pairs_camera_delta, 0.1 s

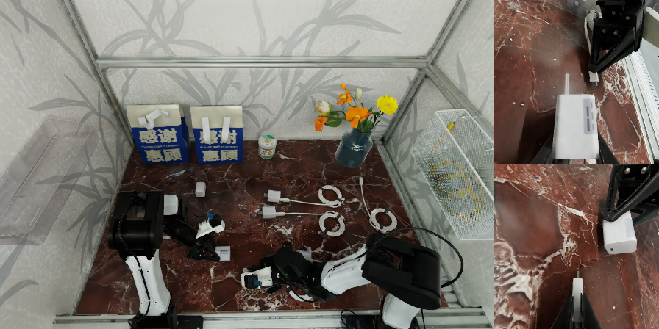R 13 334 836, -78 14 61, -8 -99 13, 8. L -98 291 856, 79 58 20, 1 31 -95, 34. Camera 875, 1 -63 -77

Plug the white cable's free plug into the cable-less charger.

R: position x=-7 y=-25 z=-5 rotation rx=+12.2 ry=-0.7 rz=+3.2 grip=-8 | L: position x=-1 y=+7 z=-23 rotation rx=-12.9 ry=-0.4 rz=+0.2 grip=-34
